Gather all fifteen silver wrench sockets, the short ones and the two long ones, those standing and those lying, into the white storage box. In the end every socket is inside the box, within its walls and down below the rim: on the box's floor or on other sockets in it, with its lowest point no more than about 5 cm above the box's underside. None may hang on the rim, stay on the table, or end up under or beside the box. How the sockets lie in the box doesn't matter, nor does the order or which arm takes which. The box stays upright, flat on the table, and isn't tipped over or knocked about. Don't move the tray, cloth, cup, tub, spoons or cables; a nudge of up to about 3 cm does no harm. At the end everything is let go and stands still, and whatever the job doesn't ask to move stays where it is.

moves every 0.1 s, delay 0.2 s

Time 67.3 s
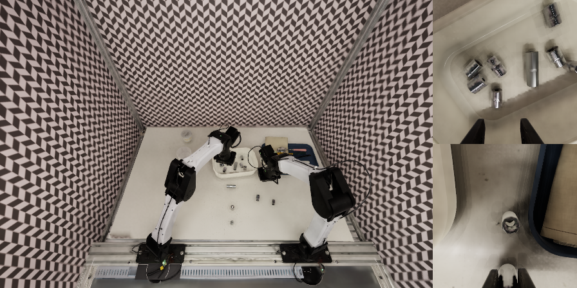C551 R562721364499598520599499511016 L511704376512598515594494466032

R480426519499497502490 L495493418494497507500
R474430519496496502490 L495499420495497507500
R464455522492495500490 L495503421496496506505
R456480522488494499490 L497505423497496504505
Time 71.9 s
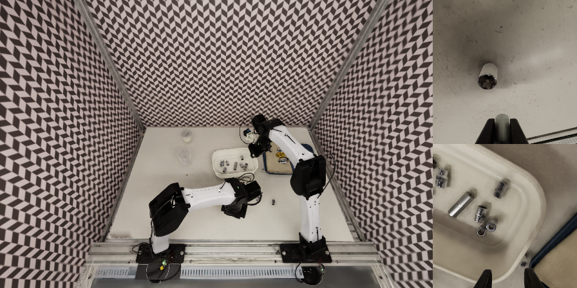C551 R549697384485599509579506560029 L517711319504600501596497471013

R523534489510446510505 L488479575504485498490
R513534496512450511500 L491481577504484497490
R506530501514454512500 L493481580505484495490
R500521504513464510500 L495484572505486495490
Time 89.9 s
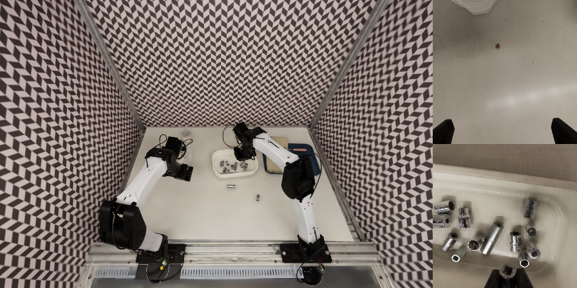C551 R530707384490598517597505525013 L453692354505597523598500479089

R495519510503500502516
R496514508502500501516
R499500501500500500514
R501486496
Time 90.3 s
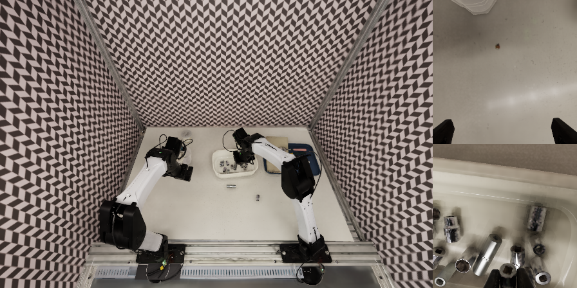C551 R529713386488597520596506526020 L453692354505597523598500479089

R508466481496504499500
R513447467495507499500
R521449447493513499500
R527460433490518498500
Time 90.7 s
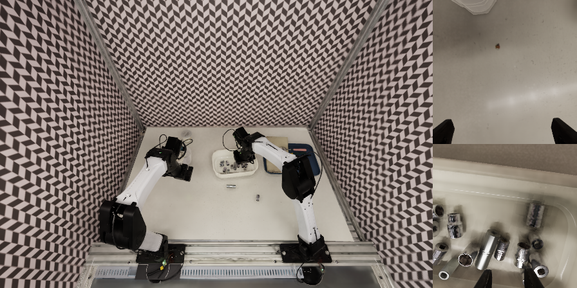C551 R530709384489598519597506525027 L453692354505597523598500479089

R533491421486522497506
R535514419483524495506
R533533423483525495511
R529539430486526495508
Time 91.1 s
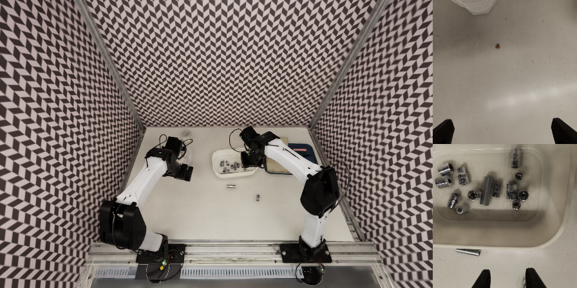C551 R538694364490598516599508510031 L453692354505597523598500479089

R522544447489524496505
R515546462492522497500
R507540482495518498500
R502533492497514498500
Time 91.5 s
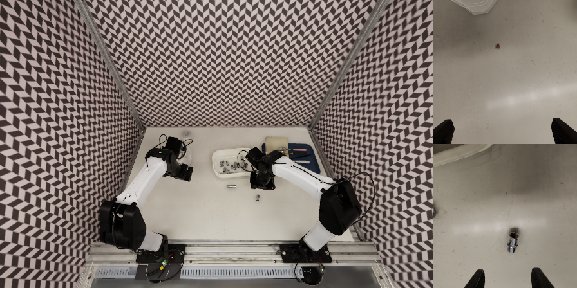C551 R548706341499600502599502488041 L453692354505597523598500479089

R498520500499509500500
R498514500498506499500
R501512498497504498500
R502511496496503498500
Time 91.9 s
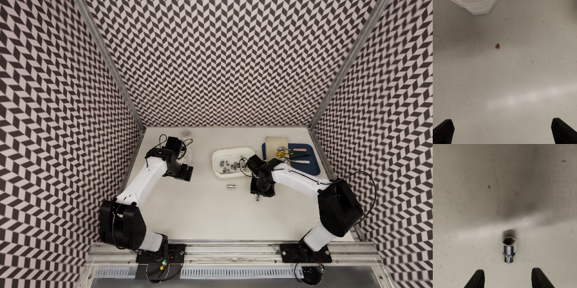C551 R548713339498600502597502476041 L453692354505597523598500479089

R503511495495502497500
R503512495495501497500
R503510495495501497500
R503507496497501498500
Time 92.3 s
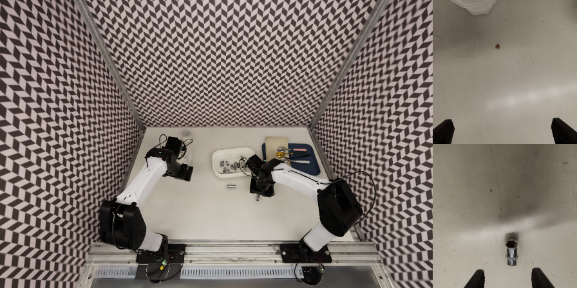C551 R548713339498600503597502474041 L453692354505597523598500479089

R502502497
R502501497
R501500498
R501500498
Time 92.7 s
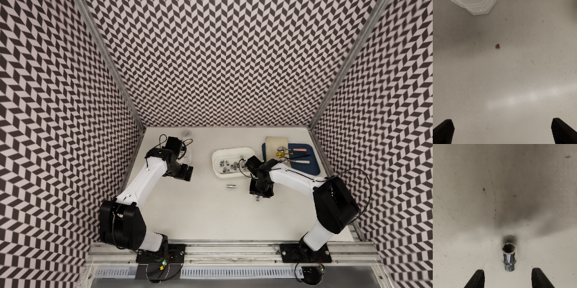C551 R548715339500600500596500473041 L453692354505597523598500479089

hold
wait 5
R499510502501500501500
R497519504502500502500
R498522504
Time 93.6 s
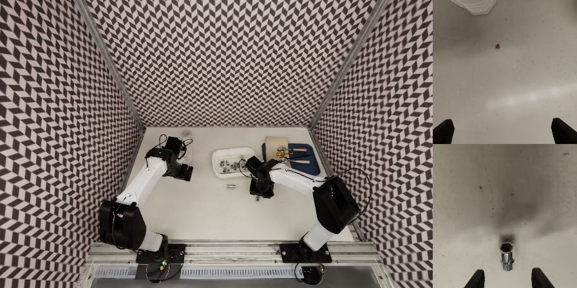C551 R549716338501600499596499473041 L453692354505597523598500479089

R497519505502500502500
R497513506501500501500
R497510505
R497507505
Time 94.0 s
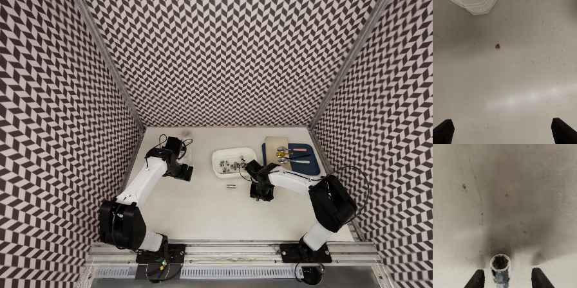C551 R550722337501600498596498473041 L453692354505597523598500479089

R498505504
R497503504501500501487
R497503504501500501487
R498504504501500501484
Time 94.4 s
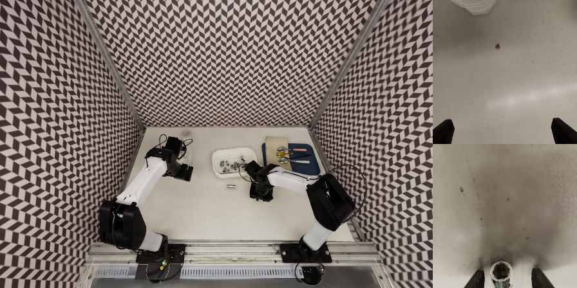C551 R550723337501600498596498473039 L453692354505597523598500479089

R498504503501500501491
R499504502500500500475
R500504501500500500479
R501489501500500499484
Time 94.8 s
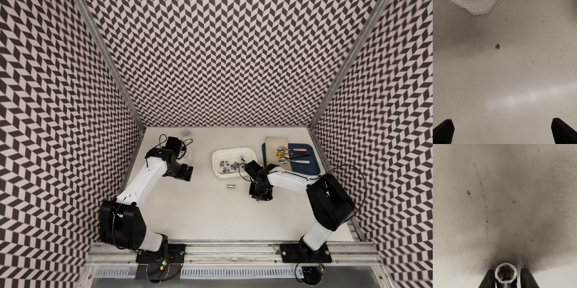C551 R549723338500600499596500473019 L453692354505597523598500479089

R500475502500500499484
R498451507501498500484
R494429514503496501490
R489420524504492502490
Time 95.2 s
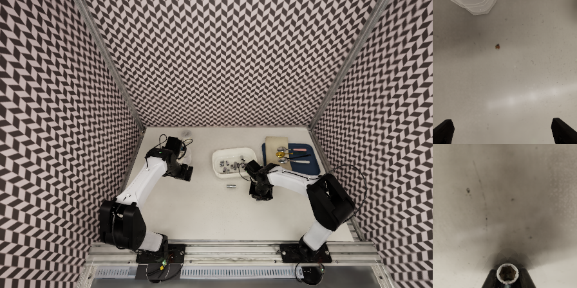C551 R549721338501600498596499473016 L453692354505597523598500479089

R487419529505489502490
R484438539503487501490
R481461546501486499490
R479487553500486497490
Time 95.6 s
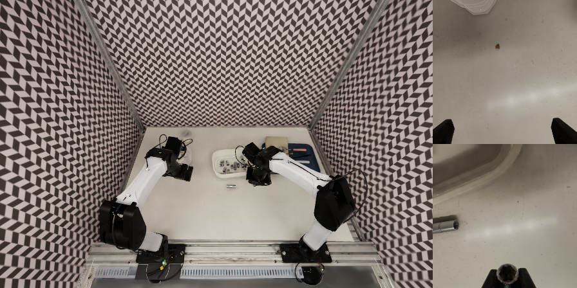C551 R541698349495600507598506480016 L453692354505597523598500479089

R477500556501485498490
R479505552503486499490
R481506548504488500490
R488504534503490500490
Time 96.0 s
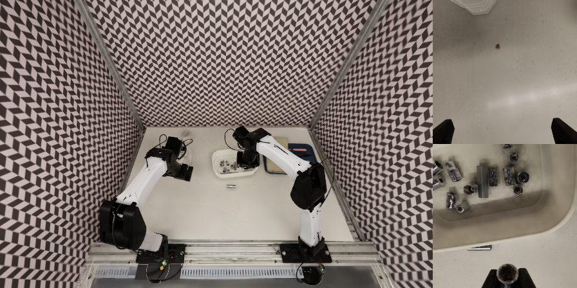C551 R531695368494600508600506493016 L453692354505597523598500479089

R493501526503493500490
R500497513502495500490
R503492507502497500490
R505491504
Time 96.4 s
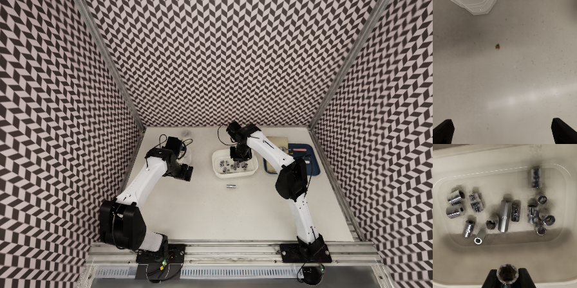C551 R525700378494599509600506502016 L453692354505597523598500479089

R504490505
R504490505
R503490505
R503493504
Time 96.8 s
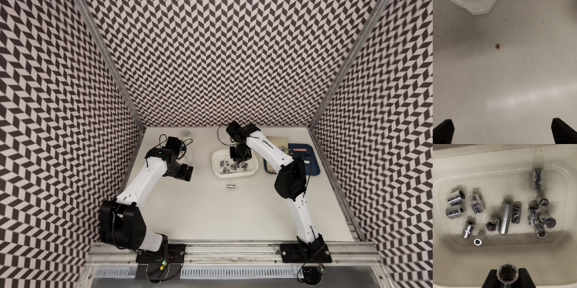C551 R525700379494599509600506504016 L453692354505597523598500479089

R503495503
R502497501
R500497501
R500498501
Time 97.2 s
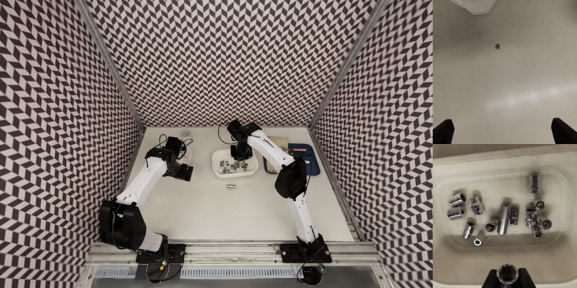C551 R526698380493599510600506504016 L453692354505597523598500479089

R499498500
R499498500
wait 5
R500512500
R500526500
R500542499
R498546502
R496534506505500503490 L514502499501499500500
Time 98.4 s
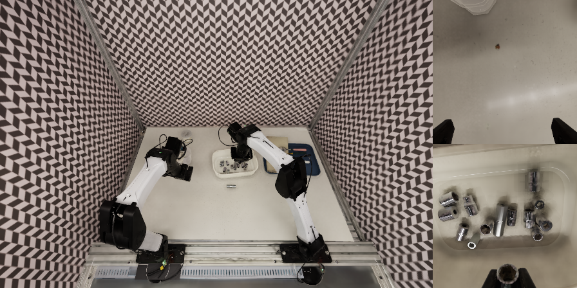C551 R527704378496600507600504504016 L453692354505597523598500479089

R494523509506500504490 L527504498502498500500
R493509510506500505514 L548509497503496500493
R494500508505500504511 L560514497504493501493
R498485504504500503510 L565518497505490501485
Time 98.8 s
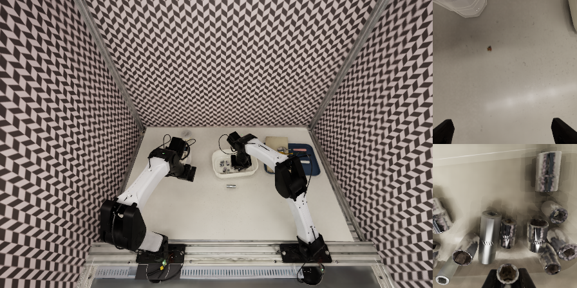C551 R527717378496600506600503504016 L459692354507597525597499478088

R502472499 L564519499506487501489
R513452492503499501500 L563518502507485500489
R523435487504498501500 L563517506509485500494
R540434479505496500500 L565516509511485499500
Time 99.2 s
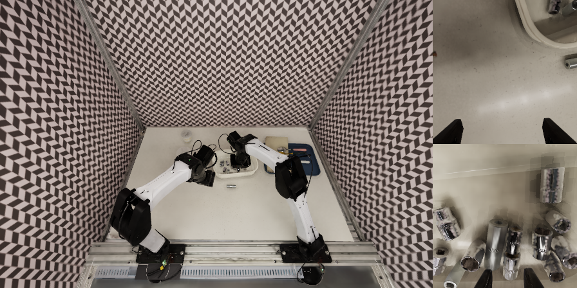C551 R527716379494599509600505505027 L483699350506597525597500477072

R554444472506494499500 L566516510512485498500
R564466463504493497525 L556520509511486498500
R566482461503492496525 L546522509510487498500
R564493463504490496540 L527519509509489499500
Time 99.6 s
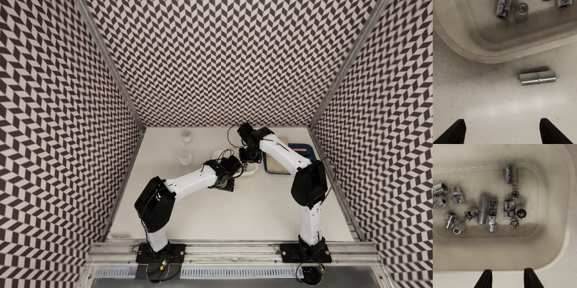C551 R538695373492598516599507508032 L505708348503595530599501484067

R561497467506490497536 L515515510508491499500
R554499473507490498526 L506506510507493499500
R547501478508490499508 L502501509506495500500
R533503486506491499500 L499500507505497501500
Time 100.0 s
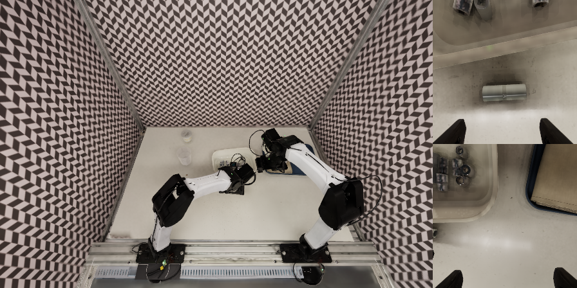C551 R561691360495598517599502513084 L515715349502594535600500492067

R522505489505492499500 L497501505504498502500
R508505496503493500500 L497501504503498502500
R502505499502495501500 L496501503503498503500
R499503501501497502500 L496502501502498503500
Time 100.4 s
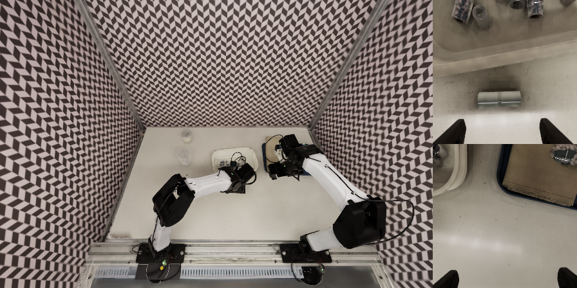C551 R573691354497597523598499519089 L516715350504593537600498494067

R499503501 L497502500
R499504500 L498501500
R498504500 L498501500
R498503499 L498501499
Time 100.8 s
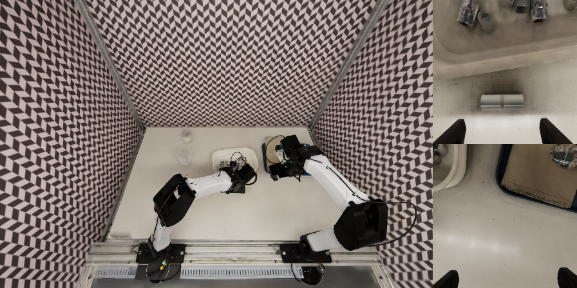C551 R573691354497597523598498521089 L516715351501592539600500495067

R498502499
hold
hold
hold
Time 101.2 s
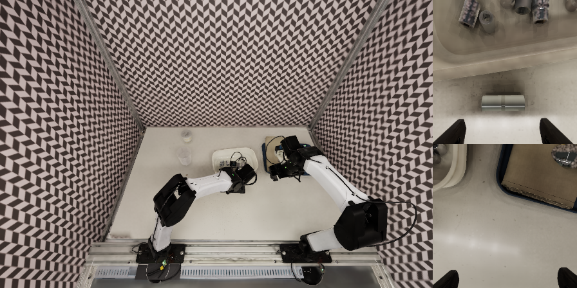C551 R573692354496597523598499522089 L516715351501592540600501496067

hold
hold
hold
L503509506500501499500
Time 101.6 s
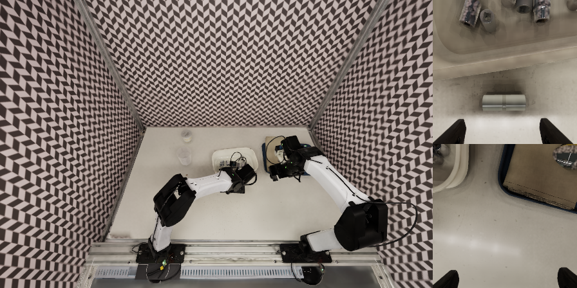C551 R573692354495597524598500522089 L515715351501592539600501496067

L506519512501502498500
L505522513500501499500
L503520511
L502512508
L502508505500501498500
L503505504
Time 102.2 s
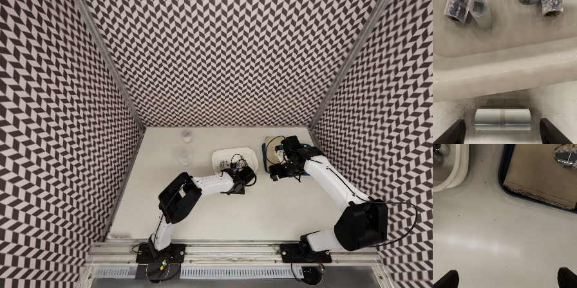C551 R573692354495597524598500522089 L516722353499592539600503496067

L503504503
L502504503500501499491
L502504503499501499491
L501504502499501499489
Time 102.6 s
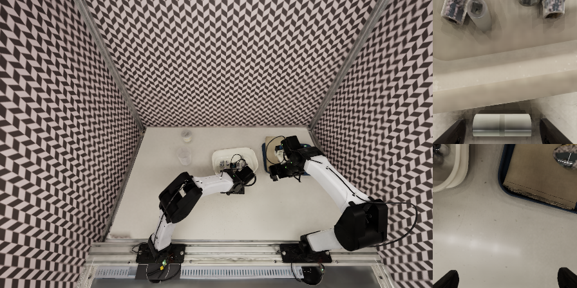C551 R573692354495597524598500522089 L516723353500592539600502496065

L500504502499501500493
L499504501499501500460
L499504501499501500460
L499489496499500500460
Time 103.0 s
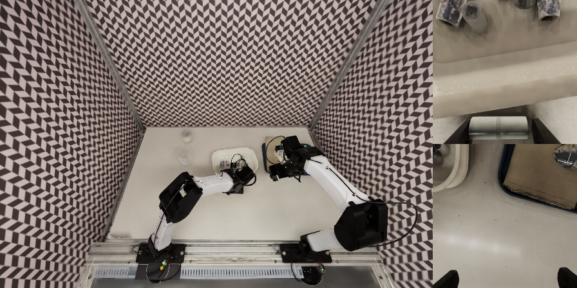C551 R573692354495597524598500522089 L517723354501592540600501495050

L500473492499500500460
L500446496498498498460
L502419503498496494490
L502410530500493486490
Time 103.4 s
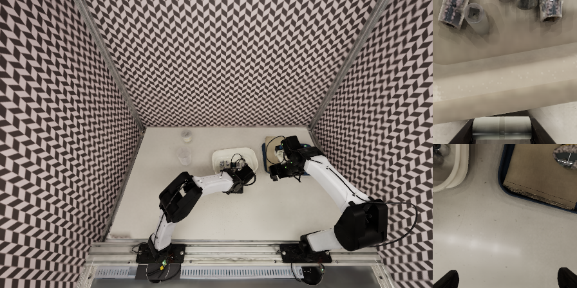C551 R573692354495597524598500522089 L515722353499592538600503495047

L496413550500490482490
L486441566497489482490
L484466571495490483490
L491494563493494486490
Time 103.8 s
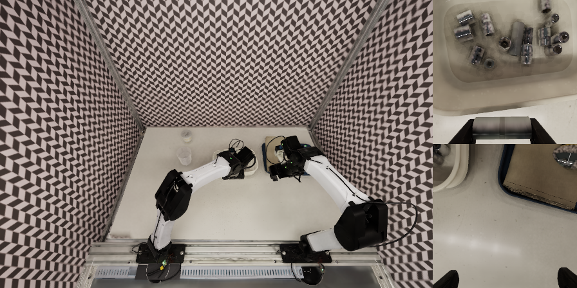C551 R573692354495597524598500522089 L516701365507592538600491504047

L497508552492497488490
L503505535494499489490
L508495524497500490490
L510486510500502492490
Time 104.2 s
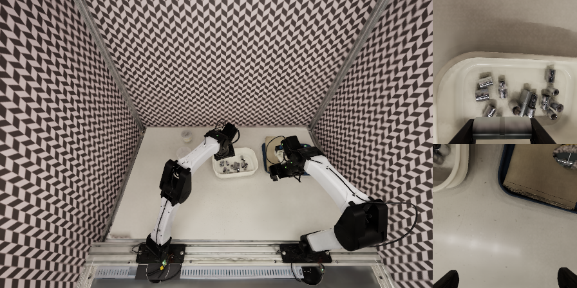C551 R573692354495597524598500522089 L508700389513593533596480518047

L511483504502502494490
L509484500502502495490
L508484501503502496490
L508484501503501496490
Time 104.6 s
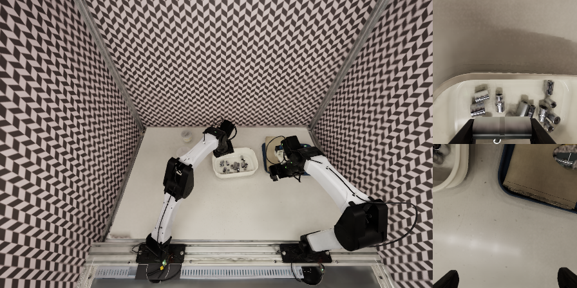C551 R573692354495597524598500522089 L508702393517594530595476519047

L508484501503501497490
L507484502503501497490
L505486502503501497490
L503491500
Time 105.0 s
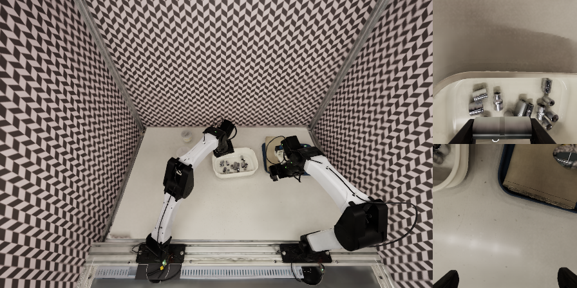C551 R573692354495597524598500522089 L509701393519593530595475518047

L502495499
L501495500
L501495500
L501495500
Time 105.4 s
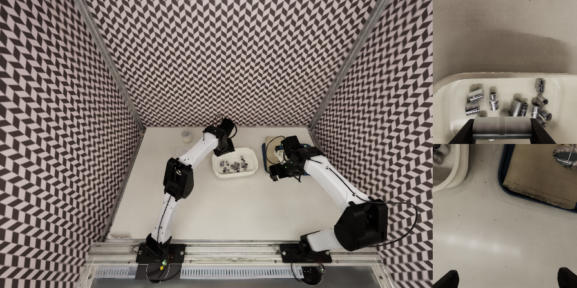C551 R573692354495597524598500522089 L510700394520593531595473518047

L501495500
L501495500
L500496499
L500498499
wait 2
L500502500
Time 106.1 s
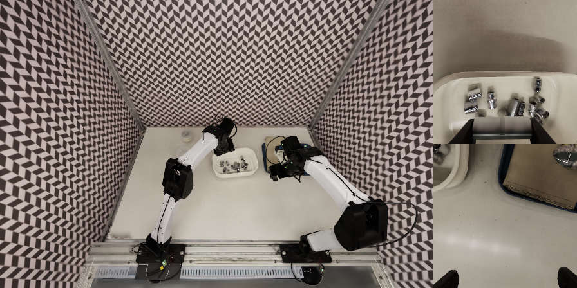C551 R573692354495597524598500522089 L510698394521592532595472517047

L499502500
L499502500
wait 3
L500514500499499501490
L500526500497500502490
L501540500496500503490
L502547501496500503490
L503549502496500503490
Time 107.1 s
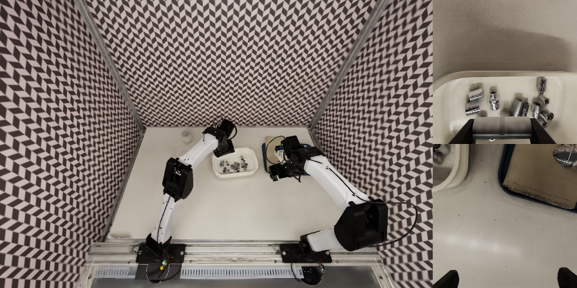C551 R573692354495597524598500522089 L510701393520593531595473517047

L502549502495500503490
L502538502496500503514
L502527501497500502513
L500506500498500502512
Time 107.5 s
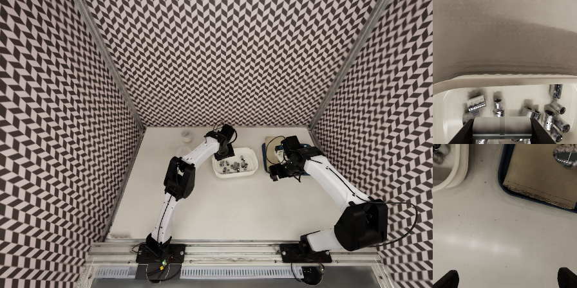C551 R573692354495597524598500522089 L510711393519594529595475518047

L498492498497500502500
L486471489497502504500
L475454483498504505500
L457453470497507508500
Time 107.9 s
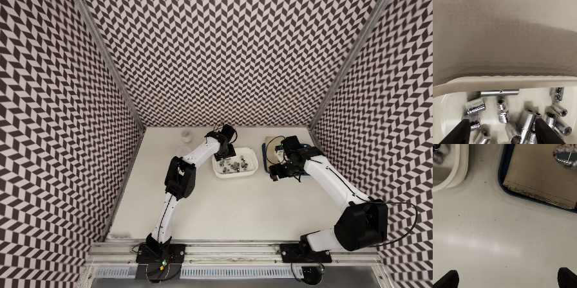C551 R573692354495597524598500522089 L510709393519594529595475517058

L445450462499510509500
L432464457499512510505
L428480455498513511505
L429495456498514512517
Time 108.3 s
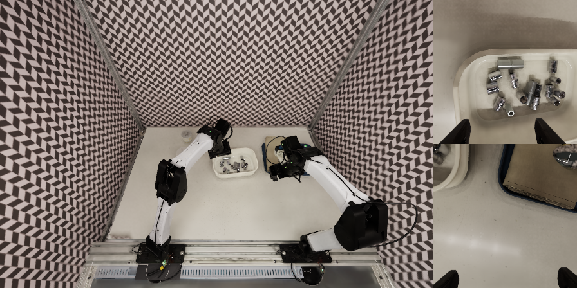C551 R573692354495597524598500522089 L500693385517594528597479510059

L432502457498515512515
L433506458499515511520
L434506461500515510513
L441508466501515509507
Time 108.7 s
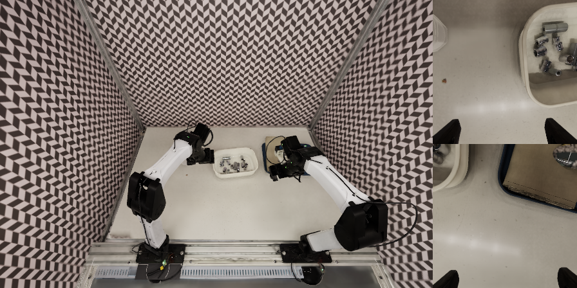C551 R573692354495597524598500522089 L478689369512596524599489498080

L449509471501514509500
L463509480500512507500
L473508486499510506500
L485506495499507504500
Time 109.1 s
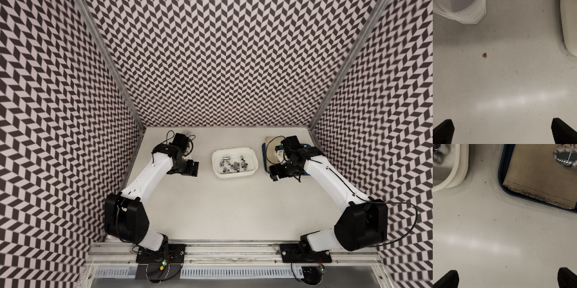C551 R573692354495597524598500522089 L459691356507597524599496486089

L492505498499504503500
L495503500
L496503500
L496503500
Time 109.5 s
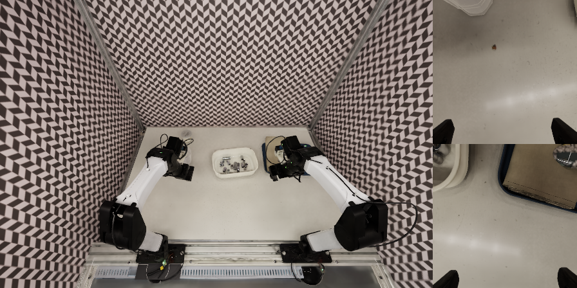C551 R573692354495597524598500522089 L455692354506597524598499479089

L496503499
L496503499
L496503499
L497502499
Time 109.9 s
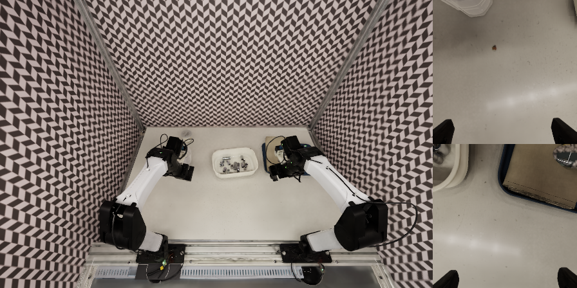C551 R573692354495597524598500522089 L455692354506597524598500478089

L499502499
hold
hold
hold
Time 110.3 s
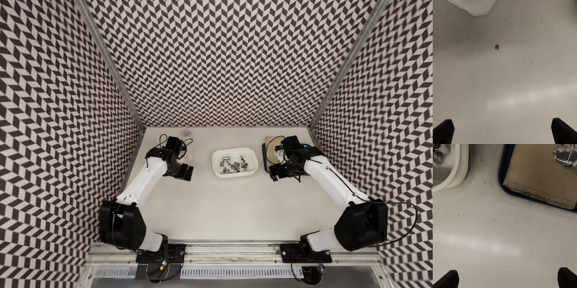C551 R573692354495597524598500522089 L454692354505597524598500479089

hold
hold
hold
hold
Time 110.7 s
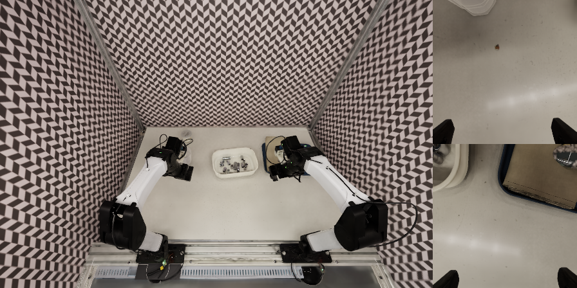C551 R573692354495597524598500522089 L454692354505597524598500479089

hold
hold
hold
hold
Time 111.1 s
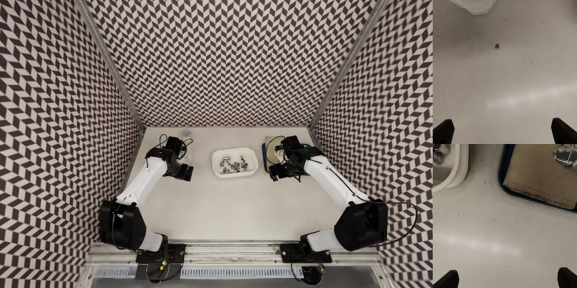C551 R573692354495597524598500522089 L454692354505597523598500479089

hold
hold
hold
hold
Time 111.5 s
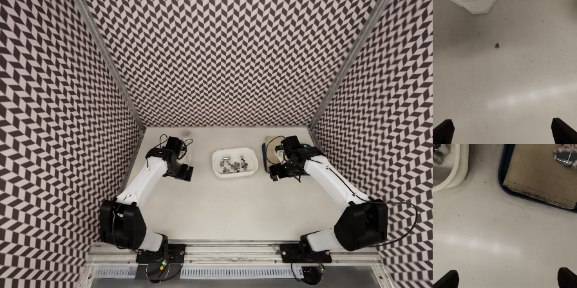C551 R573692354495597524598500522089 L454692354505597523598500479089

done
